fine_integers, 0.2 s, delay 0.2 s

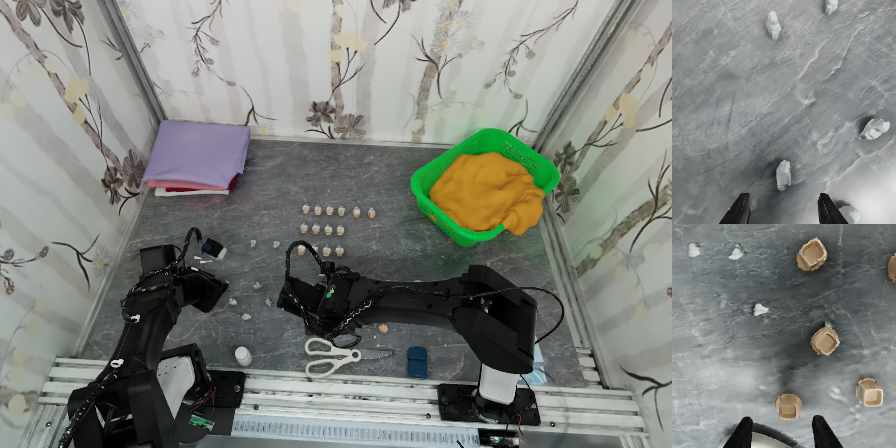R 148 37 47, 28 6 -96, 12 -99 -3, 36. L 223 302 46, 56 -27 -79, -43 -90 0, 35. Camera -155 18 877, 56 1 -83, 5 -100 2
14819,3687,4704,-30573,-1726,-4453,3608,22269,30213,4620,27694,-6213,9567,3483

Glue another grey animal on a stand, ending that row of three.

14281,3269,4714,-30893,-1940,-4080,3690,22276,30216,4639,27694,-6215,9573,3408
